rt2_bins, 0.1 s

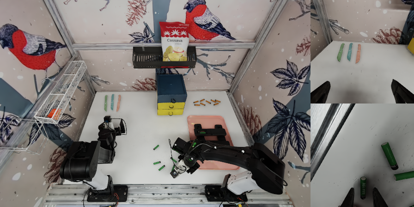R 122 -109 34, -4 7 -100, 81 59 0, 30. L 371 318 120, 98 6 -18, 7 -100 2, 95. Camera -116 53 880, 64 1 -77, 0 -100 -1

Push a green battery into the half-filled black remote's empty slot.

0 128 128 126 128 128 128 173 128 128 128 128 128 128 2
